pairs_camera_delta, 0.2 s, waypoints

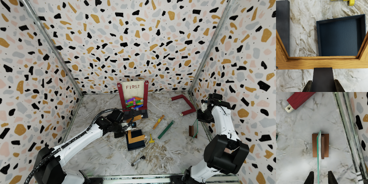R 438 195 757, 11 52 85, 95 20 -25, 20. L -89 263 744, 36 44 82, 16 84 -52, 29. Camera 865, -2 -68 -73

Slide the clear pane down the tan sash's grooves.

R: position x=-1 y=+18 z=+32 rotation rx=+0.3 ry=+0.9 rz=-0.8 grip=-1 | L: rotation rx=-0.2 ry=-0.4 rz=+0.3 grip=-12
